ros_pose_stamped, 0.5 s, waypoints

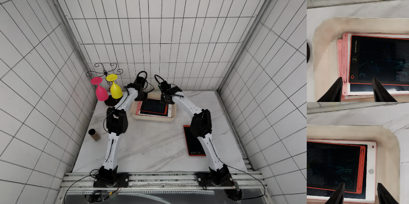R 519 -54 122, 49 -3 -87, -10 -100 -2, 50. L 546 140 117, 41 -10 -91, -11 -99 6, 45. Camera -119 51 892, 63 0 -77, -1 -100 -1
right_pose: {position: {x: 0.5190, y: -0.0537, z: 0.1216}, orientation: {x: 0.966, y: -0.049, z: 0.253, w: 0.005}}
right_gripper: {position: 0.0502}
left_pose: {position: {x: 0.5458, y: 0.1404, z: 0.1169}, orientation: {x: 0.975, y: -0.049, z: 0.212, w: 0.040}}
left_gripper: {position: 0.0452}

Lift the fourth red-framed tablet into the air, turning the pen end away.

right_pose: {position: {x: 0.5173, y: -0.0526, z: 0.1158}, orientation: {x: 0.967, y: -0.051, z: 0.249, w: 0.014}}
right_gripper: {position: 0.0498}
left_pose: {position: {x: 0.5589, y: 0.1491, z: 0.1151}, orientation: {x: 0.972, y: -0.049, z: 0.230, w: 0.015}}
